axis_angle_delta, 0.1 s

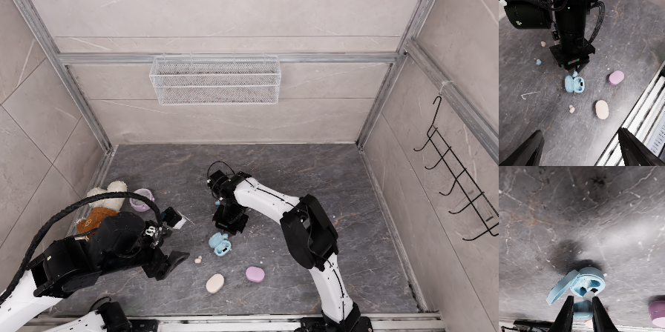R 277 16 65, -14 22 -97, -35 -92 -16, 18. L 152 125 258, 45 -53 -71, -76 -65 0, 75. Camera -122 -53 891, 64 -1 -77, -1 -100 0

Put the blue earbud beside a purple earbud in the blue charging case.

right position: -2.0 0.0 -0.4; rotation: 0.04 0.80 -0.60 10.2; gripper: 1.5
left position: 0.0 0.0 0.0; gripper: 7.6
